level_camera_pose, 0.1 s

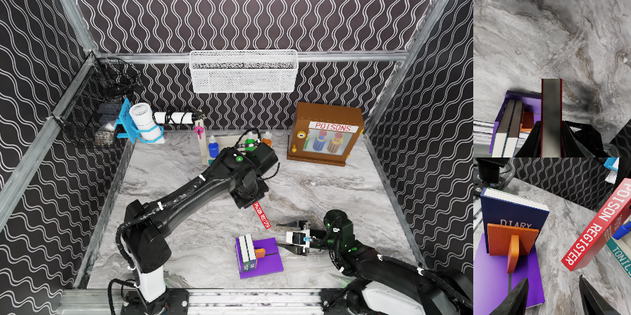R 135 780 302, -92 30 24, 10 -41 90, 54. L 44 688 380, 18 97 18, 85 -24 47, 20. Camera 888, -1 78 62, 100 1 0
R534695326408530524510459590054 L511672345518597518585476547020

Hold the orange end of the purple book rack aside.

R532697320403525502496477597049 L510676345502594533593486534008
